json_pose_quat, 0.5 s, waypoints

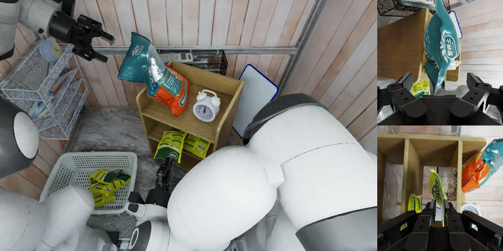R 221 14 265, 98 -18 0, 1 3 100, 12. L 474 192 542, -2 -84 -55, -18 -53 83, 85. Camera -120 -48 890, 63 -2 -78, -2 -100 0
{"right": {"position": [0.221, 0.014, 0.265], "rotation": [0.552, 0.535, 0.461, 0.442], "gripper": 0.012}, "left": {"position": [0.474, 0.192, 0.542], "rotation": [0.476, 0.875, -0.084, 0.036], "gripper": 0.085}}

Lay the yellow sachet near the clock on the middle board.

{"right": {"position": [0.313, 0.038, 0.245], "rotation": [0.569, 0.572, 0.433, 0.402], "gripper": 0.000}, "left": {"position": [0.474, 0.193, 0.542]}}
